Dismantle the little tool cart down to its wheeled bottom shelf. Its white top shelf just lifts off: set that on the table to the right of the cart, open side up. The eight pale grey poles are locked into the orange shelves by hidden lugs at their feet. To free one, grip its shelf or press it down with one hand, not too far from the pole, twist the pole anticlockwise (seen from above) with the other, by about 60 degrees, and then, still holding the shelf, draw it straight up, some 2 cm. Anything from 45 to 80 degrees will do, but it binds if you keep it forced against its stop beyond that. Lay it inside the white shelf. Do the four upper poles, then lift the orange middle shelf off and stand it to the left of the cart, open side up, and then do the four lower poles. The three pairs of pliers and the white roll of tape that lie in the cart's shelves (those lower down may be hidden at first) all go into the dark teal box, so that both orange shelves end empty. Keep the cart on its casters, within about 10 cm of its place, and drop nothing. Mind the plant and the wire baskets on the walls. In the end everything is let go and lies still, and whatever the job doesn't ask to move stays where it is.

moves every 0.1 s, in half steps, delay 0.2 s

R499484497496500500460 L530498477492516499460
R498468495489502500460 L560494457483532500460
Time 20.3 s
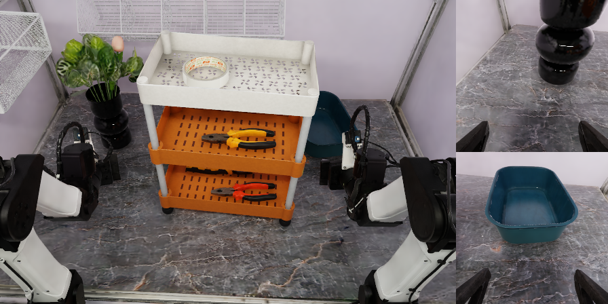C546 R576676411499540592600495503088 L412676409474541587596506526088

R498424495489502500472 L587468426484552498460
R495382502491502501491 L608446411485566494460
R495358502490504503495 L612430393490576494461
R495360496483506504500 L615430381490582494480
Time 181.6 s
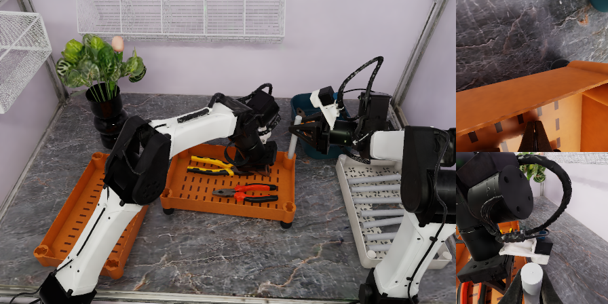C546 R540649414408518536537504593014 L527682404539592509590464475000

R491402490532484506490 L430628449471498540500
R491402490532484506490 L430628449471498540500
R491402490532484506490 L430628449471498542500
R491402490534484507490 L430628447471498542500
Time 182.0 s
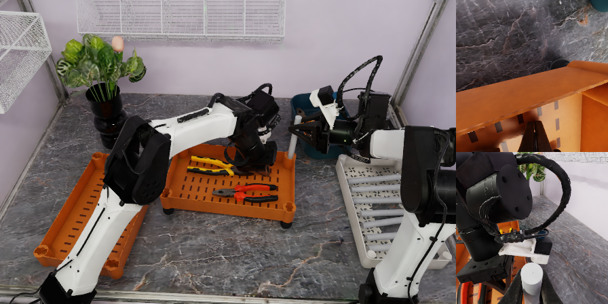C546 R540649415408518536537504593014 L527682404539591509590464475000

R490402487534484507490 L430628449471498542500
R490402487534484507490 L464568477488498521500
R490402487534484507490 L499510504502498501500
R492404488534484507490 L497512503
R492414488532484506490 L494518500
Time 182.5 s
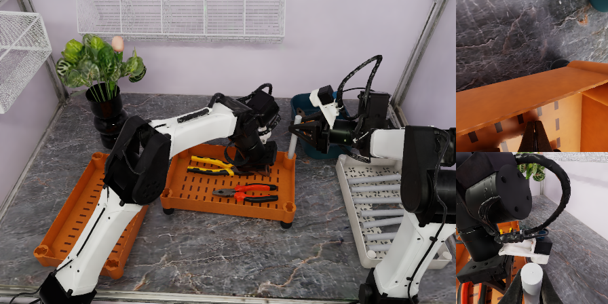C546 R540648415408518536537504593015 L528682404540591510590464475000

R492436488528486505490 L489522496498498506500
R497518497 L491520496498498506500
R503598514466506500490 L489520496497498507500
R506614524457512500490 L489520496497498507500
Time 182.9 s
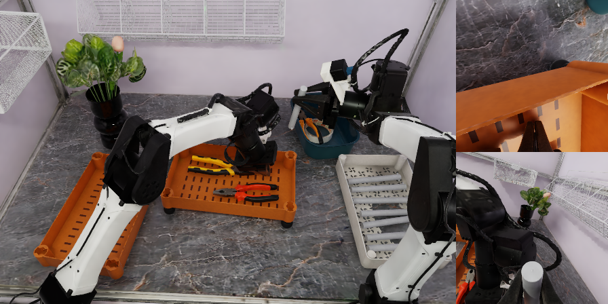C546 R538621410404504528526473593014 L528682405540591510590463475000

R507594522462512498490 L491520496498498506500
R504556517475510499490 L491520496498498506500
R504522512488508498490 L491520496498498506500
R502508505 L489520496497498507500
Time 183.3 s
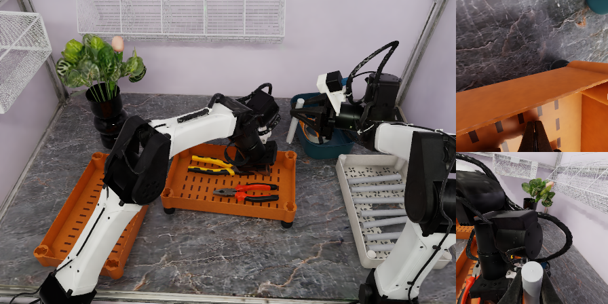C546 R538635413405509530529490595014 L528682405540591510590463475000

R501504503 L489520496498498506500
L489520496498498506500
L489520496497498507500
L490520494497498507500
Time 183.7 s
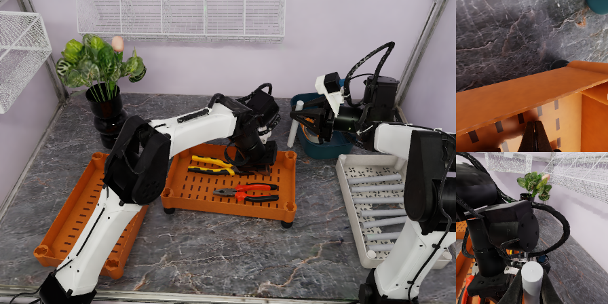C546 R539636413406511532531492595014 L528682405540591510590463475000

L489520496498498506500
R518494505504510491490 L492482493497500503500
R535490509504522480490 L495444490496502500500
R560494511502534462490 L493410497501504498500
R581488508503540448490 L492378505509504493500
R594510500500532434490 L466368504520508486540
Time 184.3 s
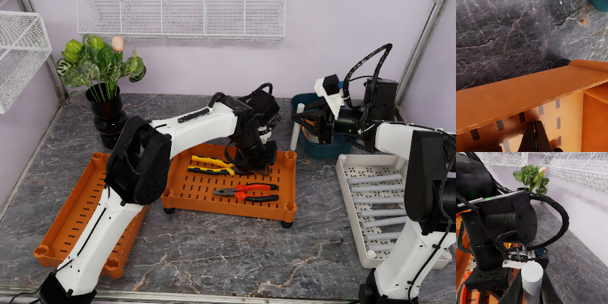C546 R544638415411521542540490591014 L526681404536593507591466476000

R599542493493522424490 L441370498528514483540
R602570486484506421490 L398374475532518484525
R601582477476494418490 L367366472537520487500
R597590476469484419490 L355372470541522488500
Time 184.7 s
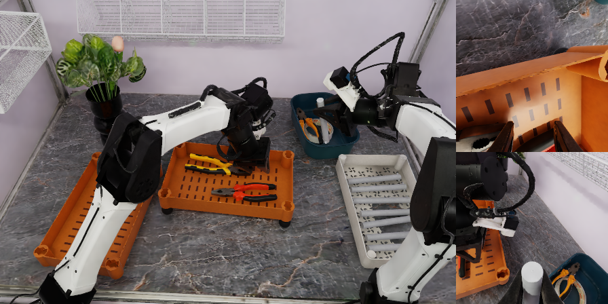C546 R557638417428545553546475585014 L517676400536593507590468470039

R591588469466478420490 L369378468544528485500
R583582468466476422490 L381394458547536484500
R581578467463474424490 L384408451549540485500
R580578471460476427490 L385420447553544484500
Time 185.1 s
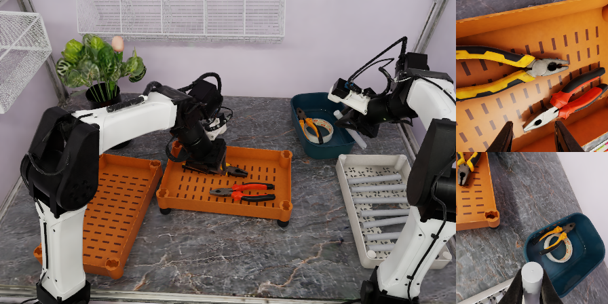C546 R574652418452579539527471592014 L485668391533593514587475458040

R578578475458478430490 L390424447560550485500
R568580475458480437490 L393438437569554484500
R558580477459480441490 L396452430575558484500
R547584484464482449490 L402468415569550484500
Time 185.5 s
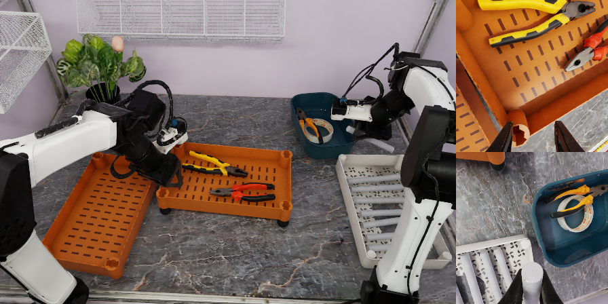C546 R585663417476594523512479597014 L463666381536590522580482443040

R541586494468484455490 L411474410562542483500
R527582497477488470490 L434480416551532485500
R516576504486492482490 L453486417539524489500
R504562500492496493490 L478488436530522490500
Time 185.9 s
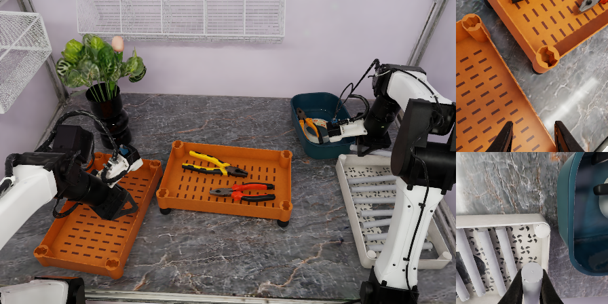C546 R591679417497600504500496600014 L439670364542582538574494433040

R495558490492498499490 L490488449525518490500
R492556486491498501490 L500486472520512493500
R495546485490498503490 L504484489517508494500
R495526490493500502490 L512476502519508495500
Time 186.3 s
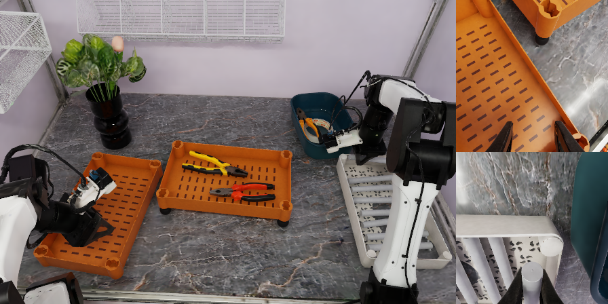C546 R591686416499600502500498600015 L433673356543581540573494432040

R495514492 L514472508519506495500
R495512490495500502514 L515470510521506495500
R494512487493500502511 L516470508519506495500
R493512484493500502509 L516470508519504495500
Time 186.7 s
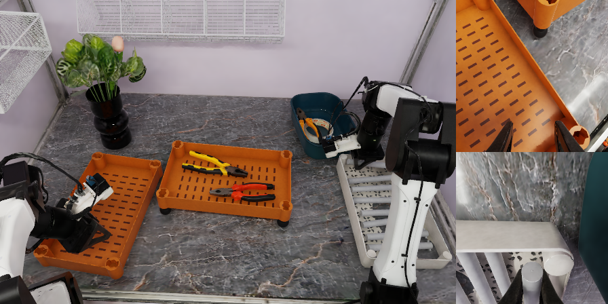C546 R591687417499600503500497600015 L433673355543581539572495431040

R493512484493500502500 L515470510520504493500
R495512485493500502500 L513472510517504494500
R495506492 L510480506513502494500
R494506493 L507490505506502496500
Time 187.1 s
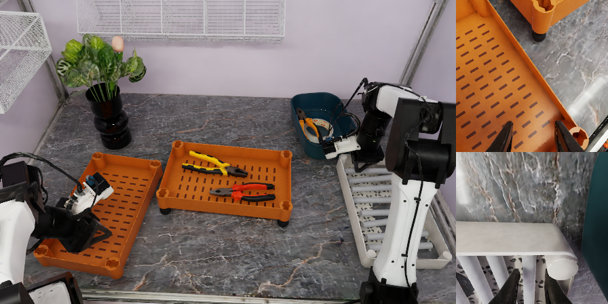C546 R591688416499600501500499600025 L434671356545578544571498430040

R496504494 L503494503
R496502494
R496500494
R497500497
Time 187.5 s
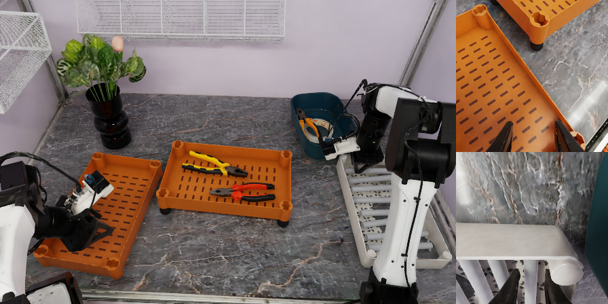C546 R591689415499600500499500600025 L435669356547576546571499429040

hold
hold
hold
hold
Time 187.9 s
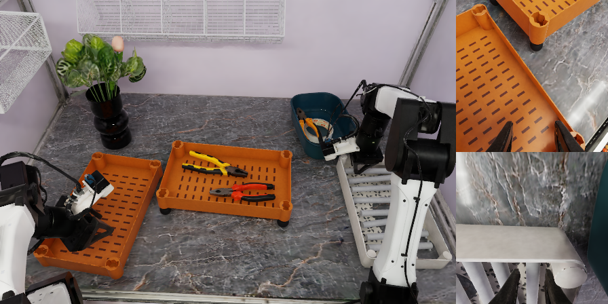C546 R590689415499600499499500600025 L435669356547576545571499429040

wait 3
R498462495
R495424492499502502500
R481398493505506504500
R470382499512510507500
R429382483513514511540
R397380473514516514540
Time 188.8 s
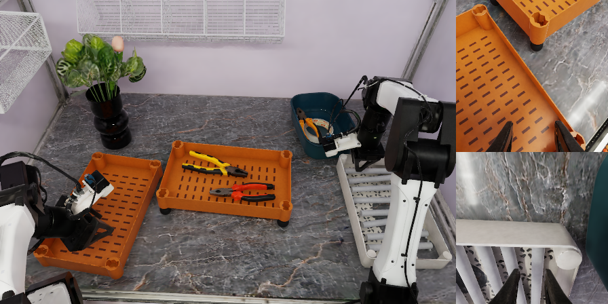C546 R589682413497600497501503600025 L435669356547576545571499429040

R365388478518518520531
R350398483520520525511
R344418489520522531506
R342432492519526535500
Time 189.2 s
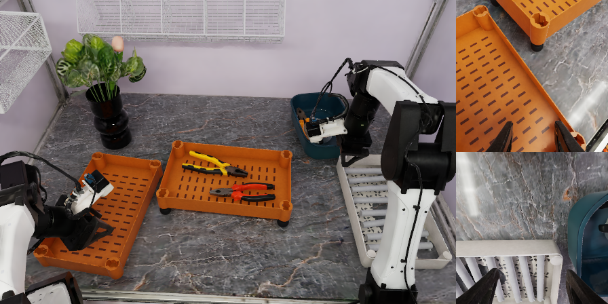C546 R569667410490599504504497600075 L435669356547576546571499429040

R336444503518528541500
R332446514522530547500
R330460522526532549500
R331470527528534549500
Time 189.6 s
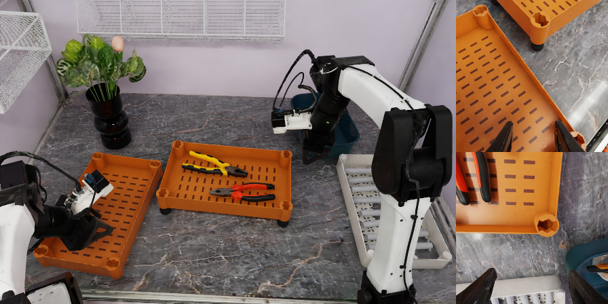C546 R543663406476597507513496599075 L435669356546576546571499429040

R338478531529532541500
R342476537529528535500
R355470542530522529500
R367476545525516523500
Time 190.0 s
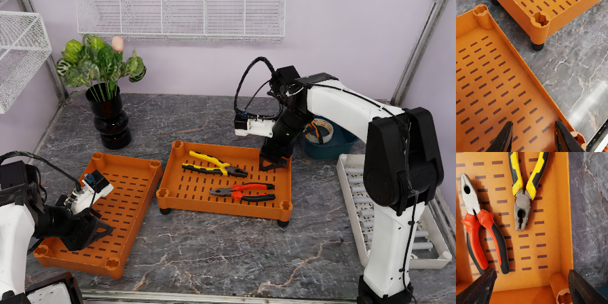C546 R518666403463592515524494597075 L435669356546576546571499429040

R395496543518512515500
R415504542513508511500
R444496540513506510500
R459488540514504508500
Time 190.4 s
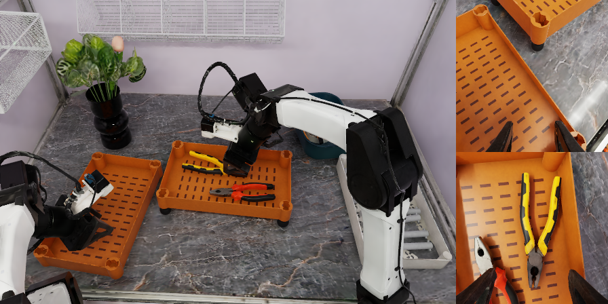C546 R500670403459590517526493596075 L435669356546576546571499429040

R472476539516504508500
R477470538516504508500
R480468535516504508500
R480466535518504509500
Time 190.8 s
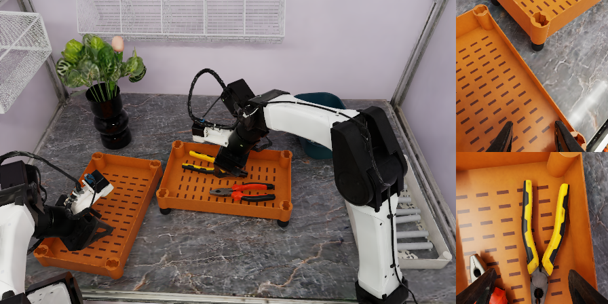C546 R498672404460590517527494596075 L435669356546576546571499429040

R483470532516504508500
R483470532516504508500
R485472528514502508500
R488476521510502506500
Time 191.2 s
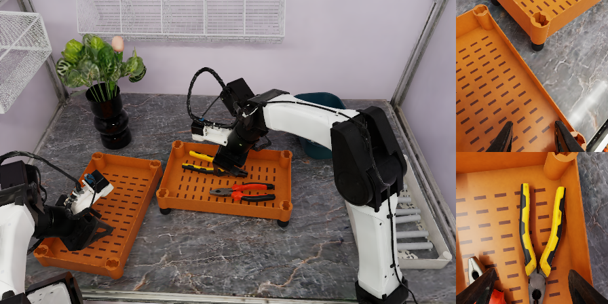C546 R496671406459589520528491596075 L435669356546576546571499429040

R493486512507500505500
R499496504
hold
hold
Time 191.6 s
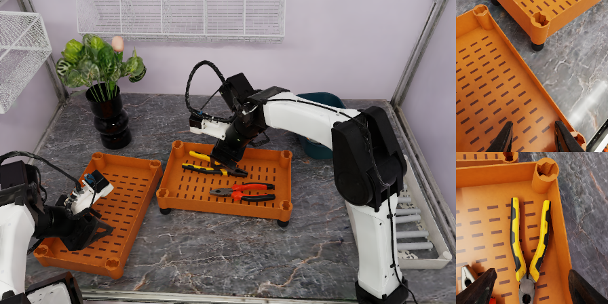C546 R495669408456587524529488595075 L435669356546576546571499429040

R504502495
R504502495
R504502495
R504502495
R504502495
R503500497
hold
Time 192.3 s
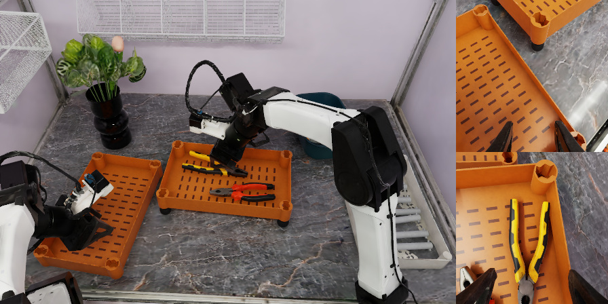C546 R495669408457587524529488595075 L435669356546576546571499429040

R501496498
R501496498
R500512506501504503500
R499526513505508504500
R500542511505506504500
R500548511505506504500
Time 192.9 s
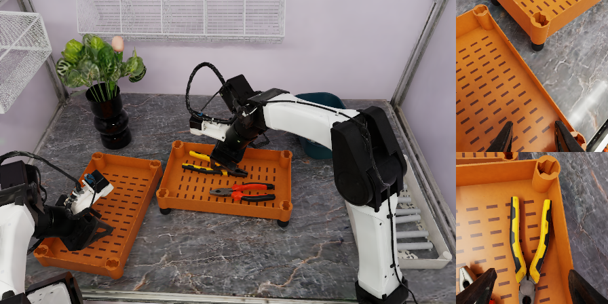C546 R495671408457587524529488595075 L435669356546576546571499429040

R500542511504504501500
R501538509502504501500
R501530509
R503532508498504499500
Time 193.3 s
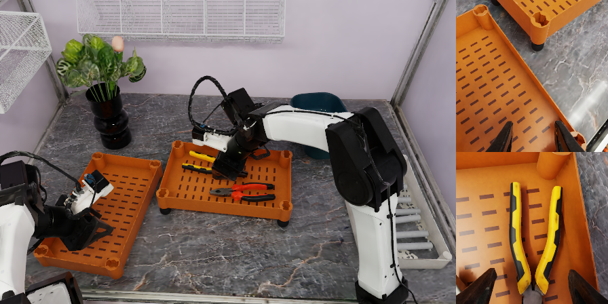C546 R496678407456587524530488595075 L435669356546576546571499429040

R502526507
R502520507
R500522504497504497460
R502522505497504497460
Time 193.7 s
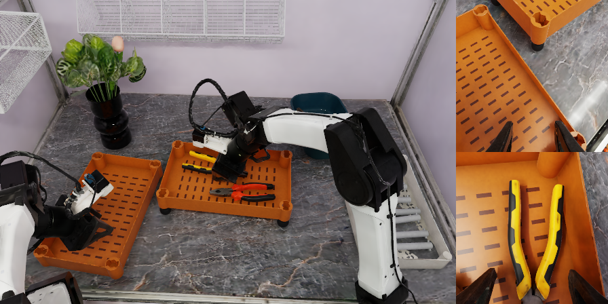C546 R496679407456586525530488595075 L435669356546576546571499429040

R502522505497504497460
R503522503495504496463
R503522503497504497465
R503522503497504497465
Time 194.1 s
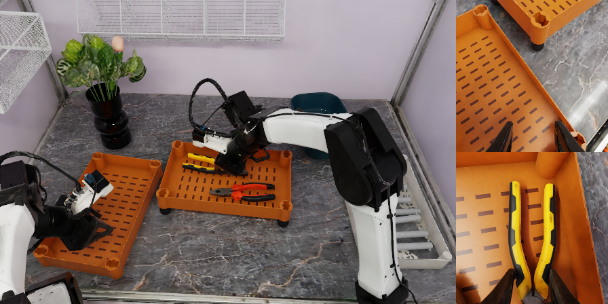C546 R496679407456586525530487595035 L435669356546576546571499429040

R503522503497504497465
R504498501
R505476498
R505456498
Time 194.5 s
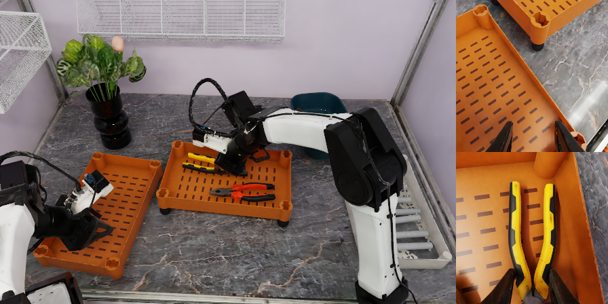C546 R496679407456586525531488594035 L435669356546576546571499429040

R508438497497500497490
R504436500
R496438505
R491444507509496505490
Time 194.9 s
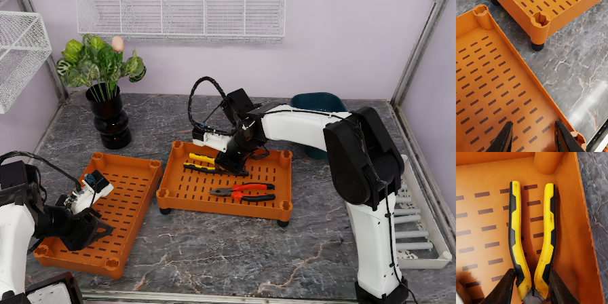C546 R497678406460589522532491594035 L435669356546576546571499429040

R490450509510496508490
R490452509510496508490
R490450509510496508490
R488450508510496508490
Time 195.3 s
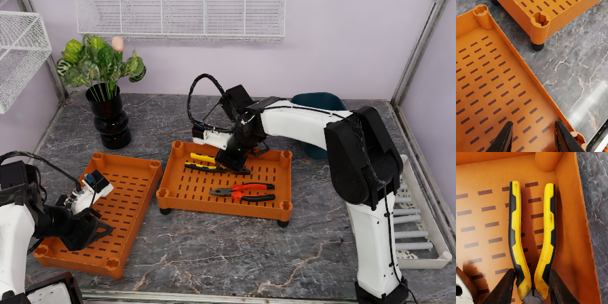C546 R497677406461590521532492594035 L435669356546576546571499429040

R487450510512496509490
R487450510512496509490
R490456509510496508490
R491460507510498508490
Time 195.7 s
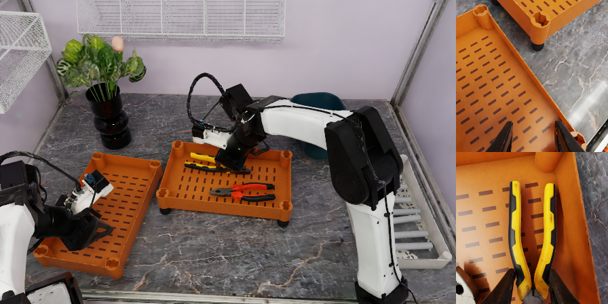C546 R497676407461590521532492594035 L435669356546576546571499429040

R494466504508498507490
R496472500506498507490
R496480500505498504490
R496492500
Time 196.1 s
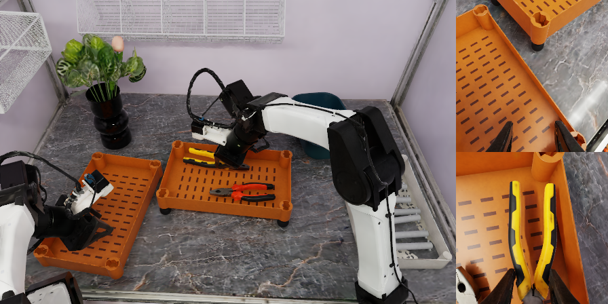C546 R497672407459588524532490594035 L435669356546576546571499429040

R497502501
R499506502
R497506501
R497506501
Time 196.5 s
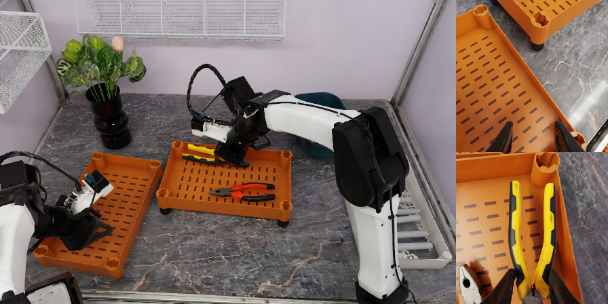C546 R496670408458587524531489594035 L435669356546576546571499429040

R500506500
R500506500
R500506500
R501506498
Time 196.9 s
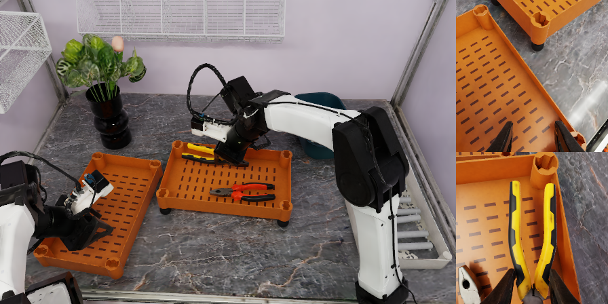C546 R496670408457587525531488594035 L435669356546576546571499429040

R500506500
R522476500500498500490
R542444503500494500490
R580426520504502500490
R614408542510510497490
R639420567514532497490
R645444584512548496490
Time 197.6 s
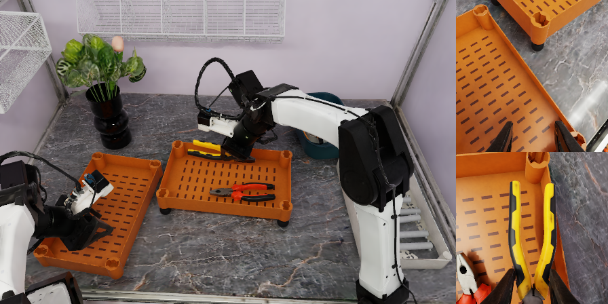C546 R505664412458587526533488594035 L435669356546576546571499429040

R647472587508562495490
R646488589505570493490
R647492587505574493490
R647494591505578493490
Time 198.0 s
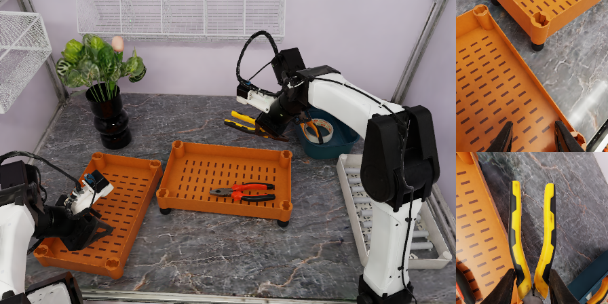C546 R528658425468585541556482581035 L435669356546576546571499429040

R647512591503576493490
R649530592499576491490
R648546588497572490490
R645548586499568491490
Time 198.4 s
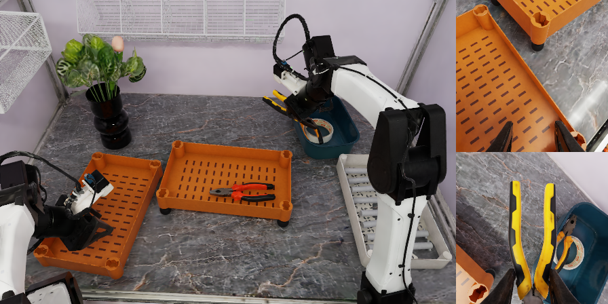C546 R553656441489584553583479552035 L435669356546576546571499429040

R634550580501560492490
R622550577505554493490
R598566564505544493490
R577580551503536493490
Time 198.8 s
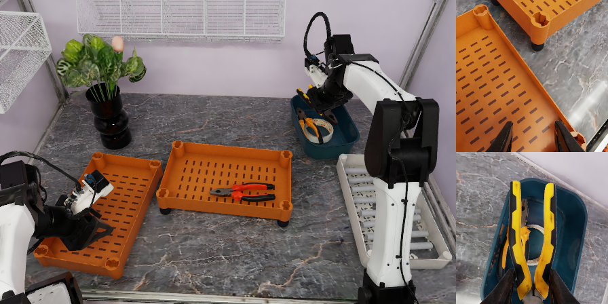C546 R573663453505584554593477527035 L435669356546576546571499429040

R545586533502524494490
R521588523502514494490
R509580510500508496490
R506580502496506494490
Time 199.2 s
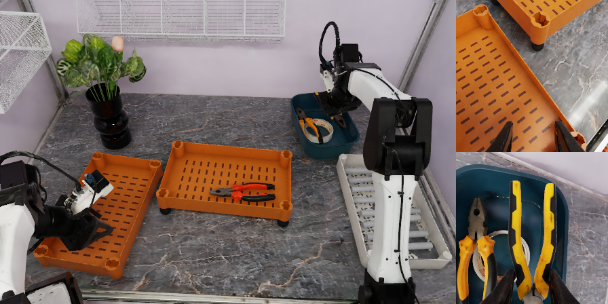C546 R579672457510584554595477519035 L435669356546576546571499429040

R505570498494506493490
R507562494493506495490
R506548496493506495490
R505540498496506494490
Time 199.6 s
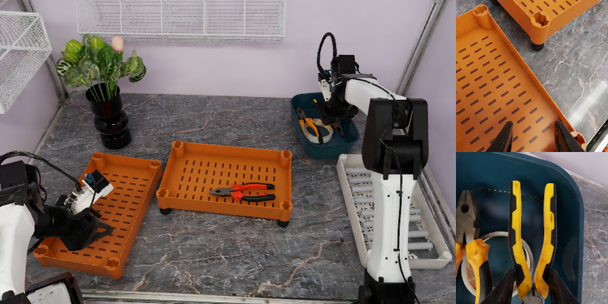C546 R579679457510584553595477519035 L435669356546576546571499429040

R505536498496506494514
R505536498496506494511
R506538496496506494510
R505544487490506494500
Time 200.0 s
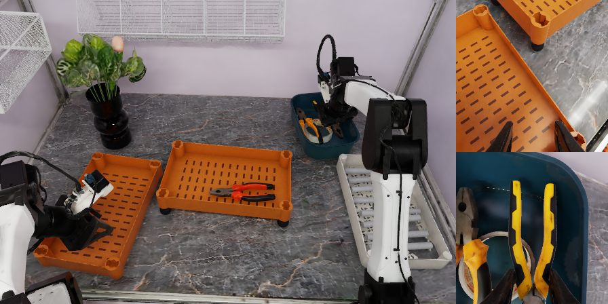C546 R579679458510583555595476518046 L435669356546576546571499429040

R504546480487506495500
R502546479486504497500
R501540481487502499500
R501526486491500501500
